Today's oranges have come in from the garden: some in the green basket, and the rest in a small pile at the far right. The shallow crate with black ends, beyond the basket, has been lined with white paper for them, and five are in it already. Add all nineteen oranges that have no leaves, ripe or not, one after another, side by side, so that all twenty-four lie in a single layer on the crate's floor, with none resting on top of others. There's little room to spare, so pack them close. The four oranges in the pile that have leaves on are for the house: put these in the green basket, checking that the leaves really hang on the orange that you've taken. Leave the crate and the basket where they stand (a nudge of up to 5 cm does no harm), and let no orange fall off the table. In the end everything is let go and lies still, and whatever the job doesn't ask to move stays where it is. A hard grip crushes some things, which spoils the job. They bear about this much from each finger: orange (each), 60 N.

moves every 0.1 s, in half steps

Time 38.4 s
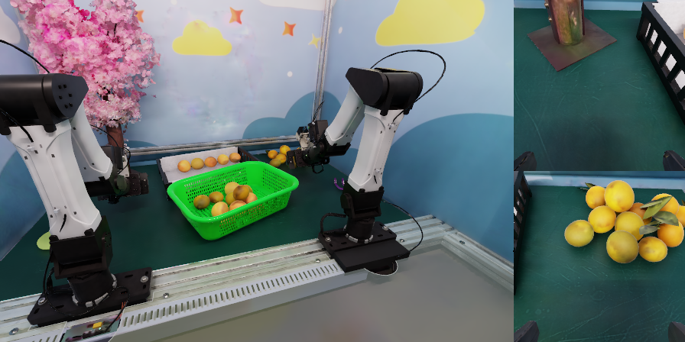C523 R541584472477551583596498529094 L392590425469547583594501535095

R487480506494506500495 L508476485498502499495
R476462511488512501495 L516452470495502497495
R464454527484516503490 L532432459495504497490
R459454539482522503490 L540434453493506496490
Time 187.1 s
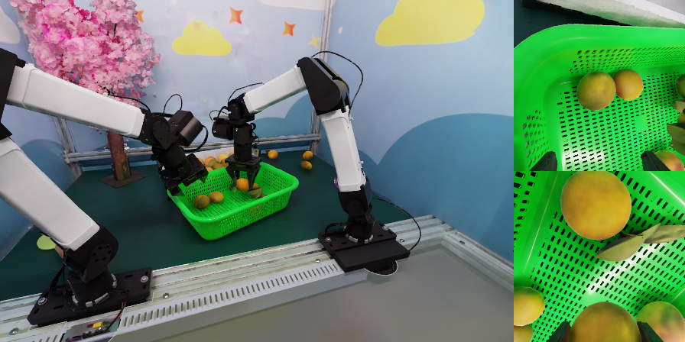C523 R489590423500600500592500461046 L453579404508583556579461547064

R493590504
R493574504
R495560504
R497546503
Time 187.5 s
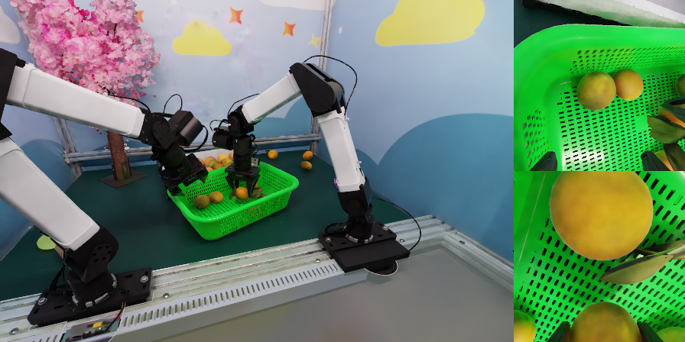C523 R488597424499600500592501461046 L453579404508583556579461547064

R500540500
R504534499497500497518
R507532496496500495518
R509530495496500493511
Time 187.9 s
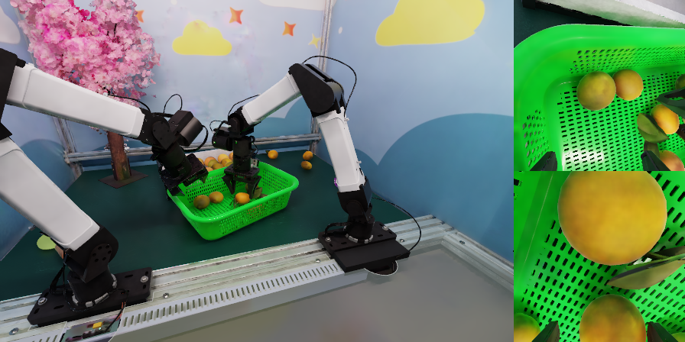C523 R487598425497600501592503461063 L453579404508583556579461547064

R509526495496500493500
R509510495496500493500
R509492495496500495500
R509462495496500495500 L518522497496496509500
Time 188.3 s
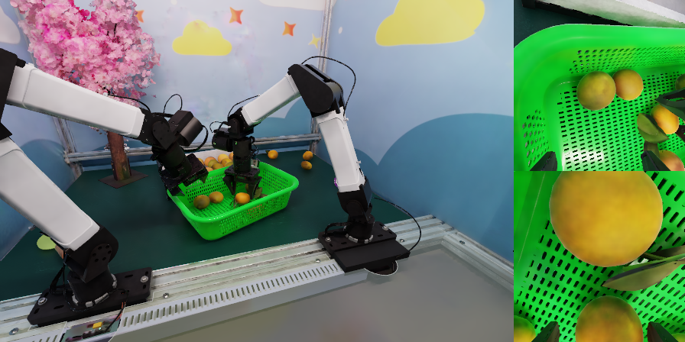C523 R488598424499600500592501461063 L453579404508583556580461546064

R505432496 L534542494493494519500
R502434499 L532544495493492519500
R514426504499498498500 L518540511495488520500
R527422507499494496500 L507532525500484521500
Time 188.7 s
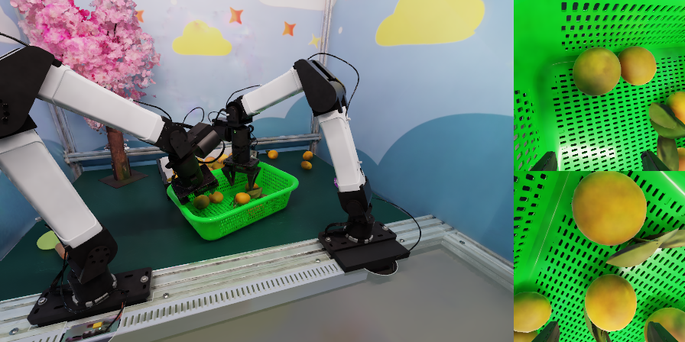C523 R487589425499600500592501462063 L459587402501586551583471548064

R528428509499494496500 L503534526500486521500
R538430524501492498500 L499546534501490516500
R553436539503490497500 L491552540503492510500
R567446551503490495500 L488552543504494507500
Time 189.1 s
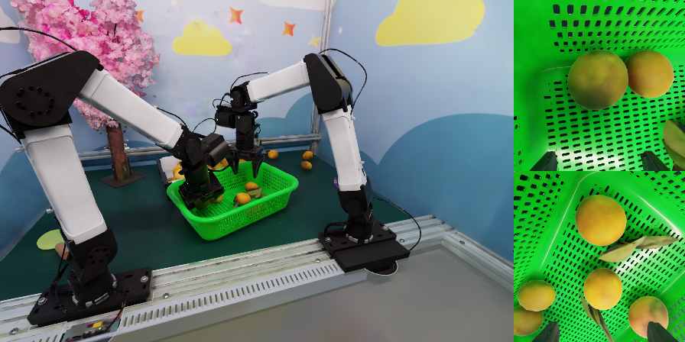C523 R491580428499600501593501464063 L460595405494587549582477552064

R569452559503486497500 L488546543506496505500
R568460562503484497500 L485530548506500505500
R568466562506482498500 L482518553506502505500
R566472564506480498500 L478512554505502503500
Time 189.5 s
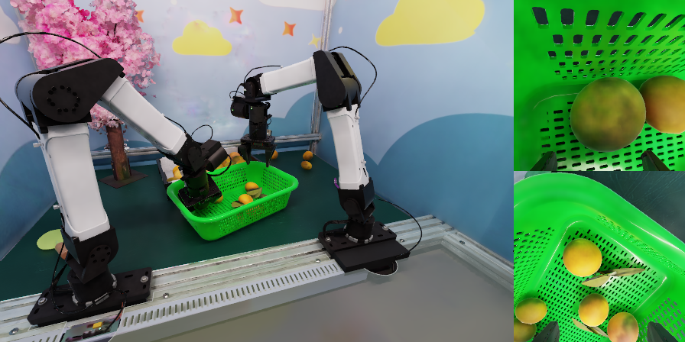C523 R502575438500600503595501468063 L456600411491587549581478554064

R566476564506478500500 L484506553504504501500
R565480567506478500500 L493502542502506501500
R563482567508478500500 L499500534502506501500
R559482568509476502500 L503500524
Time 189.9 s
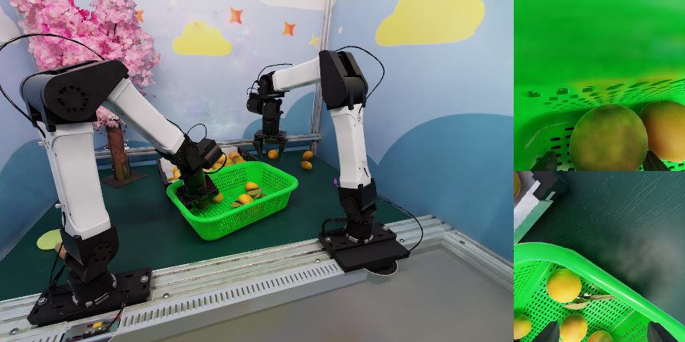C523 R513574448501600504597500474063 L454601415492586550581477553064

R558484571511476501500 L502500522
R559486573511476501500 L502500520503502503495
R559492574511476501500 L504500520503500503495
R555496576511476501500 L504500520502500501490
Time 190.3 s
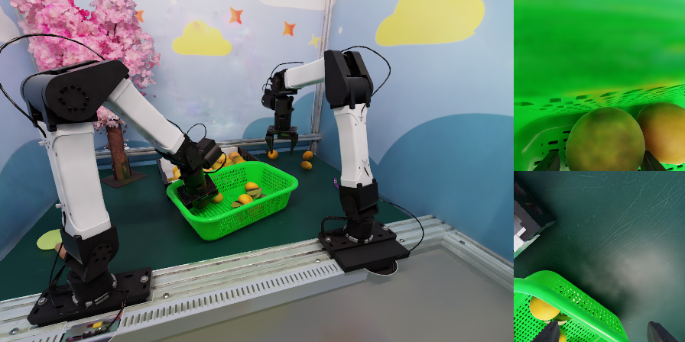C523 R523572458500600507598501482063 L454601415492586550582477553059

R554504578508478500500 L503500516502500501490
R551510577508478500500 L500500513501500504490
R551516575506478498500 L498500507501500504490
R550518571506480498500 L496482501501500502490
